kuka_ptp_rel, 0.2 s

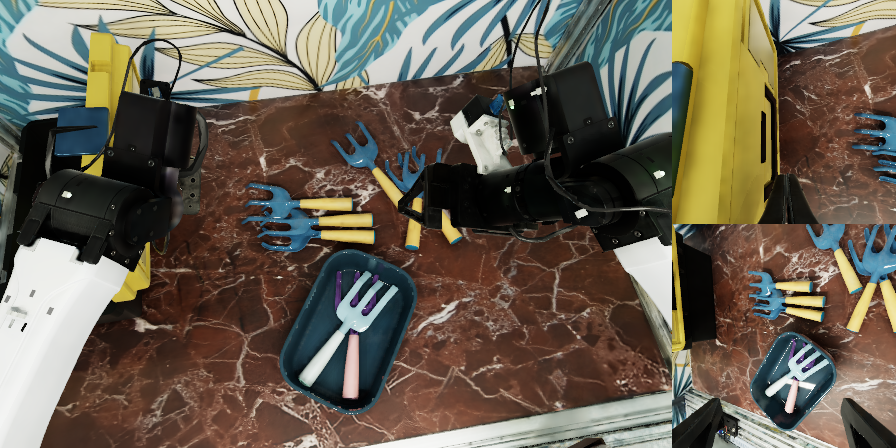R joints 13 92 102 -71 -22 25, 350 -156 278, 34 46 -82, -1 -87 -49, 88. L joints -24 108 112 -59 -30 -7, 467 192 258, 65 25 -72, -2 -94 -34, 0. Camera 145 1 757, 39 -6 -92, -16 -99 0

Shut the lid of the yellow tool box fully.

R: GRIP(89.0)
L: PTP_REL {A1 2.71, A2 -0.91, A3 0.78, A4 -1.01, A5 2.18, A6 1.81}
